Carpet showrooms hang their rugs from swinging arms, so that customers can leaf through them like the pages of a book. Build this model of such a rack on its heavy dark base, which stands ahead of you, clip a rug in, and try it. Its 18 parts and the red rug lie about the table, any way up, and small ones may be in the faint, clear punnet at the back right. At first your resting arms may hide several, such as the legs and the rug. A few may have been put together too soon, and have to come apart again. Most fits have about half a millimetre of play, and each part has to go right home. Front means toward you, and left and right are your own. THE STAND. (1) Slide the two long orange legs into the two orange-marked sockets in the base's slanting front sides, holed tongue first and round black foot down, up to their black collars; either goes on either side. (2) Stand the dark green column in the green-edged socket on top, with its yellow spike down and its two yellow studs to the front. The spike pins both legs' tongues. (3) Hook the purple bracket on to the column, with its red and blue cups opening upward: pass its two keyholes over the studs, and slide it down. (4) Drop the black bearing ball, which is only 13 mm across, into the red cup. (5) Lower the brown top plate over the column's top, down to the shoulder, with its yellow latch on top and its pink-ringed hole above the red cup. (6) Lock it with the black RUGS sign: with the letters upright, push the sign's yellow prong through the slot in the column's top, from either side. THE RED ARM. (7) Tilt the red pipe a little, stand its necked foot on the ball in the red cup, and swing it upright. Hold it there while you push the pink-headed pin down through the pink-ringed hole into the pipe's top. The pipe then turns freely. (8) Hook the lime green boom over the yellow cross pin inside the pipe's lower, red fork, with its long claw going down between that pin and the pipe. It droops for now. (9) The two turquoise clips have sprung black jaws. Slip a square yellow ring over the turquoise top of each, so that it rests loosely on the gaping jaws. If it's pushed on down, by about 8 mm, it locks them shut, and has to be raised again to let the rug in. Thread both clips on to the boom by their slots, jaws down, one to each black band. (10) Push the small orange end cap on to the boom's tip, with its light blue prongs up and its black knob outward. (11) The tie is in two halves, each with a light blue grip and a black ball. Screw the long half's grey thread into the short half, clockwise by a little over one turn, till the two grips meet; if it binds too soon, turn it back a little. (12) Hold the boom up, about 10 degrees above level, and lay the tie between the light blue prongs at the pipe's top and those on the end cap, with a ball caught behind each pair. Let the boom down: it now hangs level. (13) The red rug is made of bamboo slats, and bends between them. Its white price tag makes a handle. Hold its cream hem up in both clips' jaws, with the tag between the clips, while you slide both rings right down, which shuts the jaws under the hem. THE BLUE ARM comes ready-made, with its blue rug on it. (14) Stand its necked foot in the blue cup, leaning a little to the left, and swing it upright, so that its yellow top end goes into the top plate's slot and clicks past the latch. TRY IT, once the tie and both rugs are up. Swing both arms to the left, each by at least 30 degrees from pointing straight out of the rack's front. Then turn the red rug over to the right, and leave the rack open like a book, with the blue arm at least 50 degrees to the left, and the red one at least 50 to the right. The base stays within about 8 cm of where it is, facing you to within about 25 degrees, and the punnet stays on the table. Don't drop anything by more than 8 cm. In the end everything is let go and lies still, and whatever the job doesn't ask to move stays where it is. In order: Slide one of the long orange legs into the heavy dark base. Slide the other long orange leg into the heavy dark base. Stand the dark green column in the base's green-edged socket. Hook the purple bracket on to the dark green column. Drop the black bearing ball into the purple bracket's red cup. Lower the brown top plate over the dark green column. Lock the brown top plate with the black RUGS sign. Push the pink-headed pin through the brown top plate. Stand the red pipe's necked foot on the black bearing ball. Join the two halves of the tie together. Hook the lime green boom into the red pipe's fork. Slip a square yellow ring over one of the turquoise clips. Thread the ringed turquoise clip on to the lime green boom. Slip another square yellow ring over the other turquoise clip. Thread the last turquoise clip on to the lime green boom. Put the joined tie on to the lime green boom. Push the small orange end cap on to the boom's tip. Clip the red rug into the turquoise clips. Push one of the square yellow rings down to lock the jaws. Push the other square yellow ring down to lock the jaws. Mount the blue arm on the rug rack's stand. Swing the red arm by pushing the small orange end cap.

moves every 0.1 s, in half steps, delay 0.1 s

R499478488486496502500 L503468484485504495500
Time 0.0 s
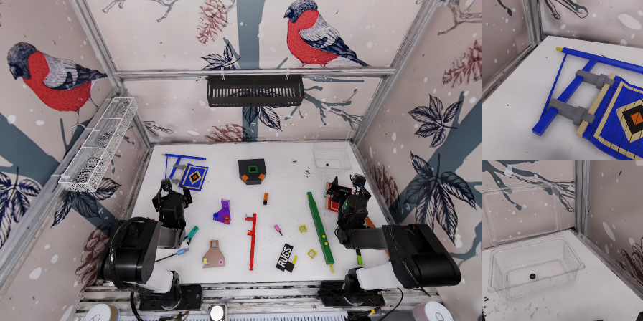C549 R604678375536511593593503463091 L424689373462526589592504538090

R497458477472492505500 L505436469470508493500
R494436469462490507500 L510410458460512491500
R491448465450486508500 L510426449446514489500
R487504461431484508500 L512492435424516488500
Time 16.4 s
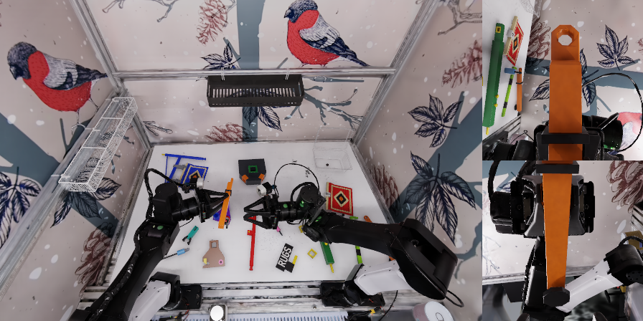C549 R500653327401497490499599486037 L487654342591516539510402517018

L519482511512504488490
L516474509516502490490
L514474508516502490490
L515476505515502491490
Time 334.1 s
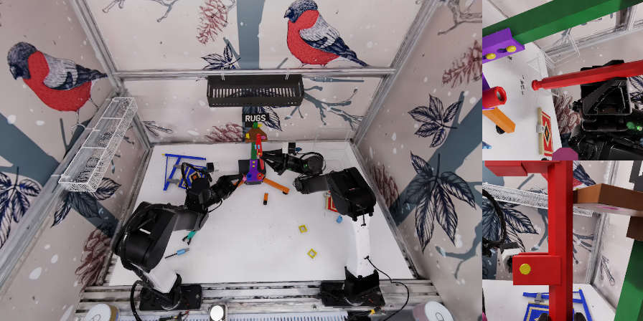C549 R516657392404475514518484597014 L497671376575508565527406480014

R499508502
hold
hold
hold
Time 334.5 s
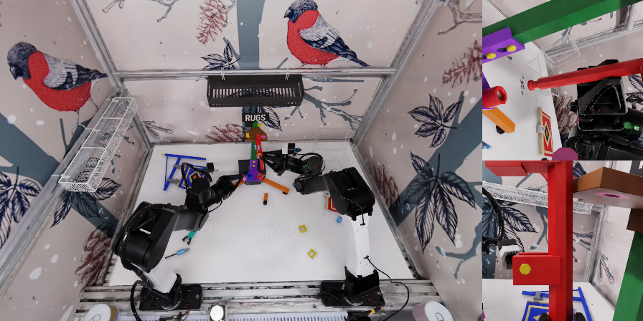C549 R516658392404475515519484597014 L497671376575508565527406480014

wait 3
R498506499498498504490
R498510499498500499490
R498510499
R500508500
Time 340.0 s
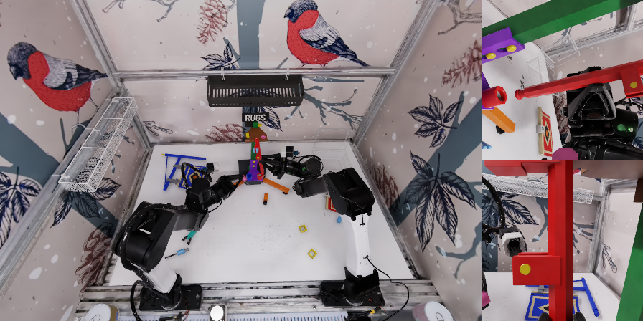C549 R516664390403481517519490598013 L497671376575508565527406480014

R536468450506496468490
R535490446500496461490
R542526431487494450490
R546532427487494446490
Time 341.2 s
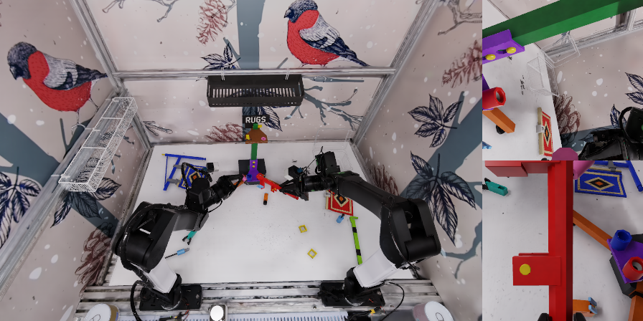C549 R535678365415550513510492599014 L497671376575508565527406480014

R520552465495492463490
R512536473497494472490
R511544474495494467490
R513558475492494464490
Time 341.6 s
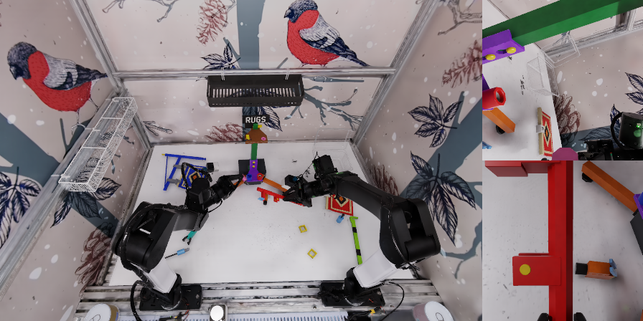C549 R538687361425566510507492599014 L497671376575508565527406480014

R512570473489494456490
R514578473486496452490
R514576478486498452490
R516566483488498453490
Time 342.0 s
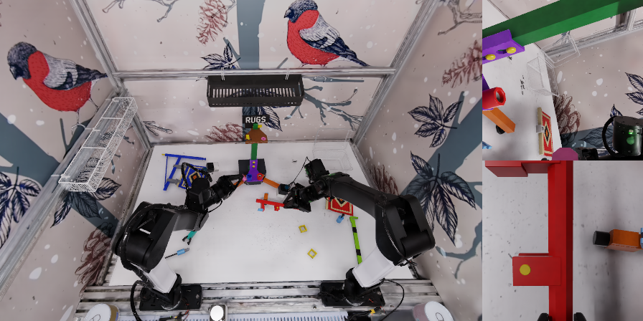C549 R540698357442581506503495600014 L497671376575508565527406480014

R511542490491500467490
R509532495494500475490
R504526500495502482490
R499526497493500486490
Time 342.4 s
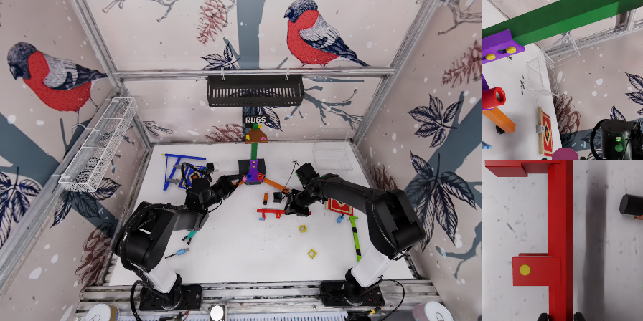C549 R543706356459591503501497600014 L497671376575508565527406480014

R495518498493500490490
R491512500495500496490
R490508502
R488510501
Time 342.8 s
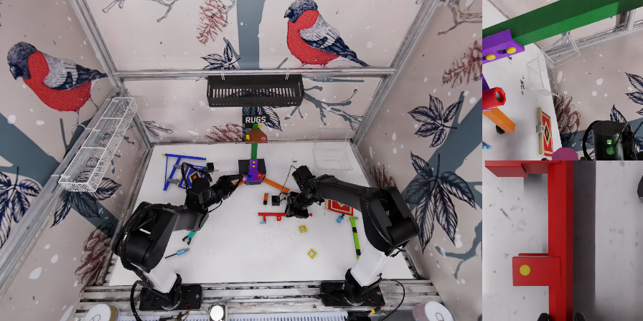C549 R544710355465594502501498600014 L497671376575508565527406480014

R487514501496500505490
R487516499496500505490
R489518495494500504490
R490514493494500504490
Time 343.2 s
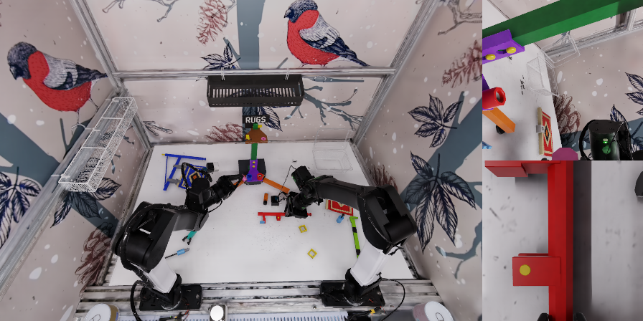C549 R544712356466594503501497600014 L497671376575508565527406480014

R492510490494500504490
R492508490493500506490
R492506488493500506490
R492504490493500506490
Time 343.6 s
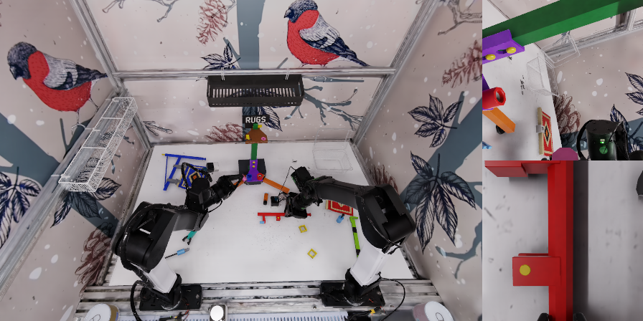C549 R544713357466594503501497600014 L497671376575508565527406480014

R490504489493500506490
R492504490493500506490
R492502490494500504490
R493500492
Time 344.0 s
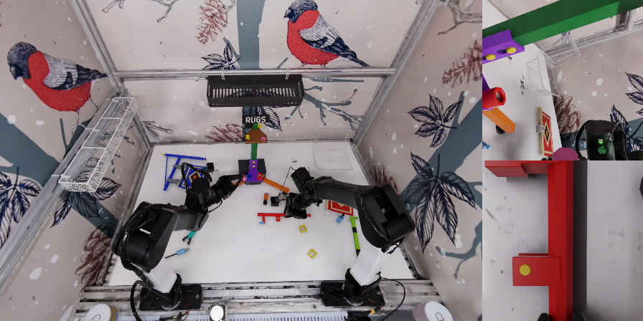C549 R543714356465594502501498600014 L497671376575508565527406480014

R494498495
R495500496
hold
hold
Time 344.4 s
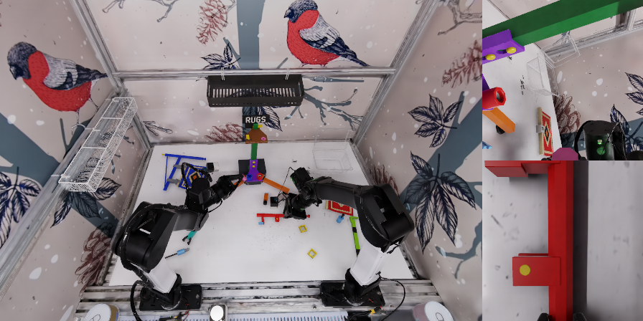C549 R542714355464593501501500600014 L497671376575508565527406480014

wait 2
R501502503
R503506503
R505510502
R505512502
R505510502
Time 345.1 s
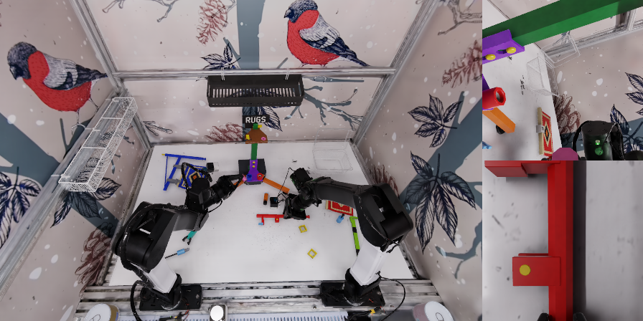C549 R542715355464593500501501600014 L497671376575508565527406480014

R505508504
R505504504
R505502504
R505502502
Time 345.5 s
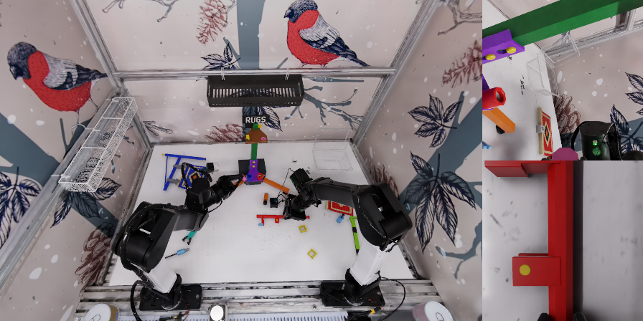C549 R542716355464593500501501600014 L497671376575508565527406480014

R505502502
R504502502
hold
hold
hold
R500500500
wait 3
R500500500500500500518 L474496489500500515490
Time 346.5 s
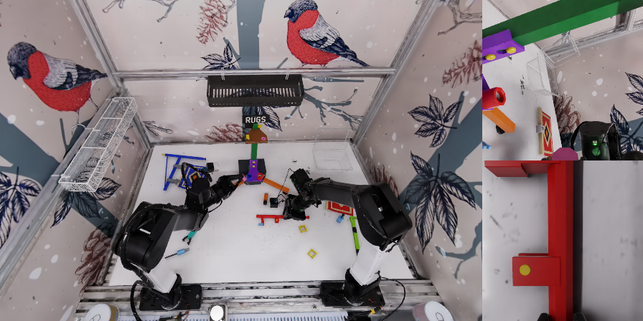C549 R542716355464593500501501600014 L497671376575508565527406480014

R502500501500500500518 L448492474499500530490
R502500501500500500515 L429488459500500544490
L420498453499502552490
R505480502 L425526447491504559490
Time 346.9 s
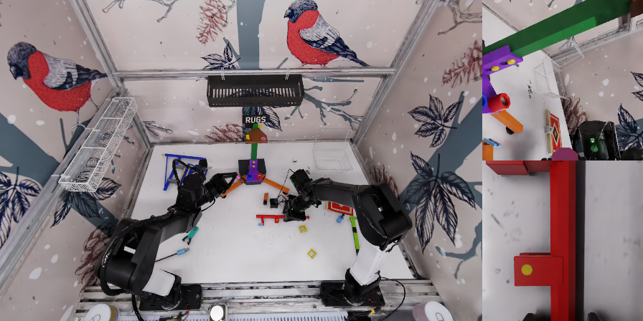C549 R542716355464593500501501600030 L490664373573513568538411476014

R513464501 L427544447484506561490
R521438503500502496500 L425536447484506561490
R524414504502502490500 L424524444486508560490
R515416507504500477500 L424520440488508560490
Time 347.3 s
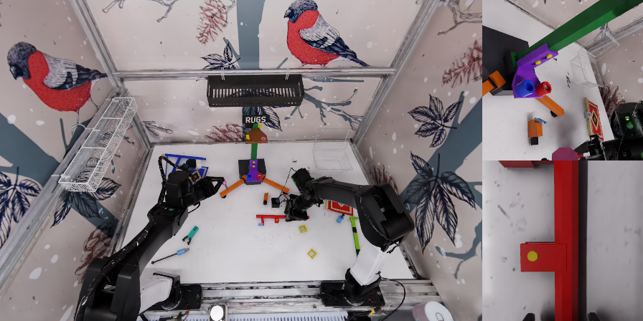C549 R544713355465593499501501600030 L477664367565533568561424478014

R512436499501500463500 L425520438489508559490
R510460492497502453500 L424520435487508558490
R509474484493502447500 L421518436487506558490
R515482487492506444500 L419514437489506559490
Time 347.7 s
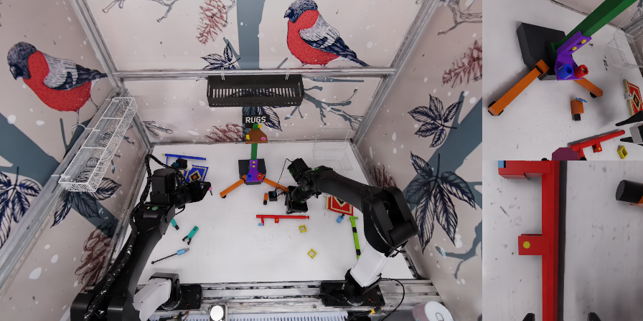C549 R543702357477597503498497600030 L466663360554550567579443478014

R520484489494508440500 L419510435489506559490
R523482488494510440506 L418510434489506559490
R523478488496510441506 L423508437490506557490
R525482489496510454500 L443510450490506542490
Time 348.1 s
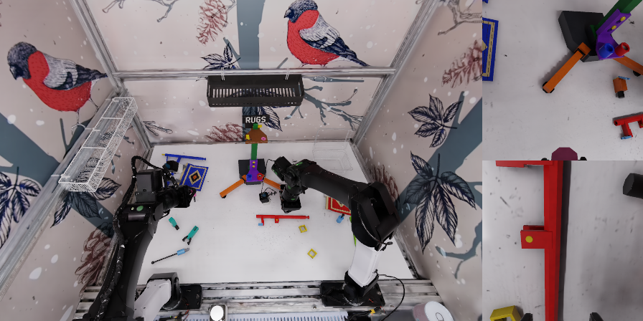C549 R541700357501600502497498600034 L453661353539564566592466479014

R528488486497508468500 L452508454490506537490
R529492489496508479500 L456506461492504533490
R521492492498506486500 L455500462493504530490
R515492496500504491500 L460496467497502527490
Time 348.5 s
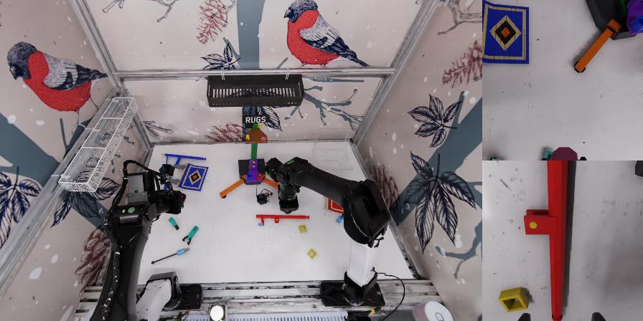C549 R543699356514599500499500600035 L446662348527572564596483478014

R510492498500504491500 L474496475496502518490
R507494499501502494500 L481498478495504515490
R503496499 L482496481496502514490
L480496482496500514490
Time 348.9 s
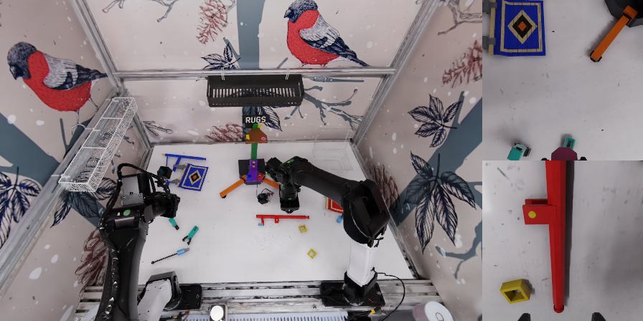C549 R544698356517599500501500600035 L442662345521574564597492477014

L480496482497500512490
L478494481497500512490
L480492482499500513490
L485492484498500510490
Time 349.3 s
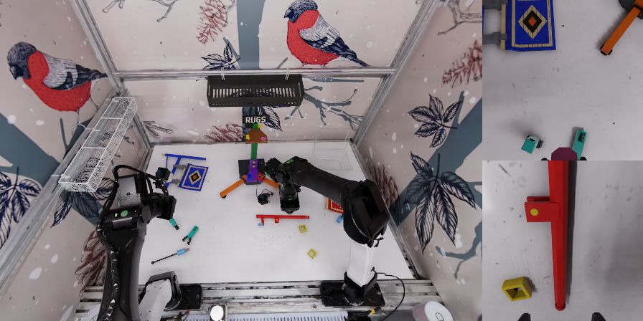C549 R544698355518598500501500600035 L439661344517576563597498477014

L492494488498500505490
L493496490
L495496491
L497496492
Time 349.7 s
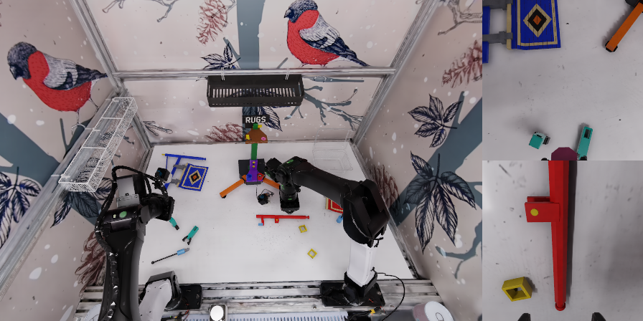C549 R544698355518598500501500600035 L438661343515576563597501476014

L497496492
L498498495
L498500495
hold
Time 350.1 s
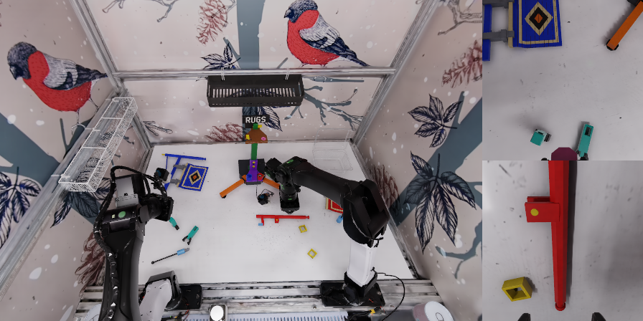C549 R544698355518598500501500600035 L438661342515577563597501477014

hold
hold
hold
hold
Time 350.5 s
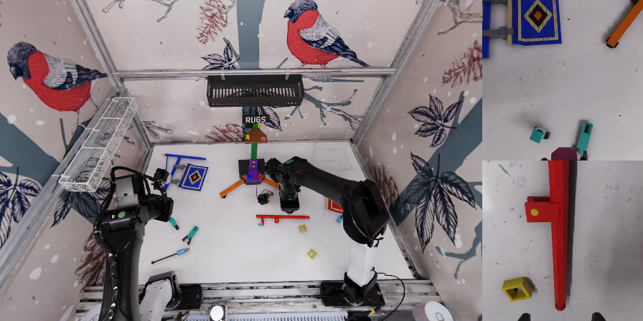C549 R544698355518598500501500600035 L437661342514577562597500477014

R504526502
R508552501
R513572499
R513574501
R507556510
